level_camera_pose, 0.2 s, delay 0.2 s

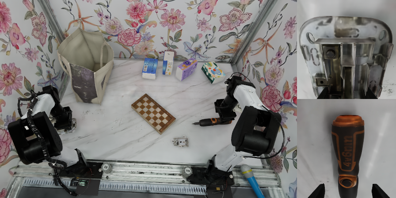R 376 780 411, 1 100 -1, 10 -1 -99, 61. L -405 797 371, 1 100 -1, -23 1 97, 42. Camera 859, 0 83 55, 100 0 0
R594695353501600499510499401061 L399699343501600499477501597042

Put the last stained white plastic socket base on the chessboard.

L420695342497600499554502584000
